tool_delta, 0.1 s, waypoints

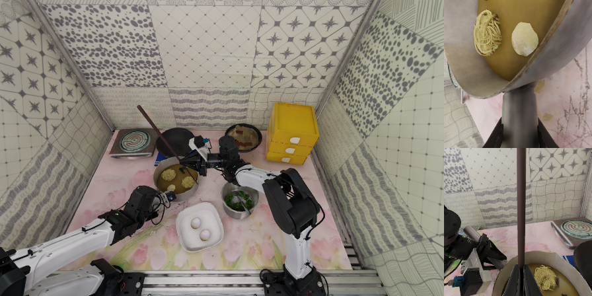R -143 586 409, -100 5 -1, -1 13 99, 6. L -288 734 325, -10 71 70, 36 68 -63, 30. Camera 800, 1 78 63, 100 -1 0

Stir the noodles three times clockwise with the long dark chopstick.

R517506501495505488494 L517518506496510503470
